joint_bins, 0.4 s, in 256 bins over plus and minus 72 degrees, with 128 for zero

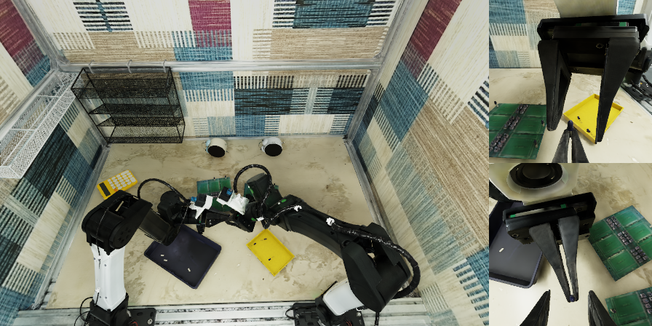R joints 37 85 52 -16 -25 -25, 270 -24 128, 23 70 -68, 94 -34 -3, 37. L joints -27 119 39 79 69 0, 276 -7 112, -9 -100 -1, -100 9 2, 3. Camera -127 -61 884, 63 -1 -77, -3 -100 -1

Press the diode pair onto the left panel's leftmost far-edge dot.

128 128 128 128 128 128 99 128 128 128 128 128 128 0
